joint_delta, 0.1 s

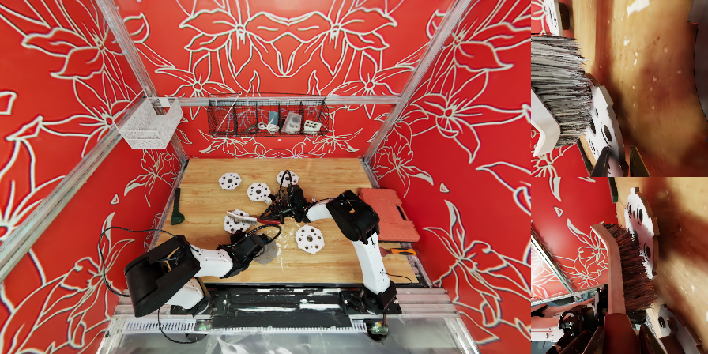R joints 34 131 67 34 -73 71, 297 81 75, -31 94 -14, -11 -18 -98, 30. L joints -52 86 17 12 -48 42, 250 188 28, 80 19 -57, -56 -11 -82, 14. Camera -60 64 791, 64 1 -76, 0 -100 -1

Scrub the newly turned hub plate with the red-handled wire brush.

R534519538515535545470 L501500500497506496496
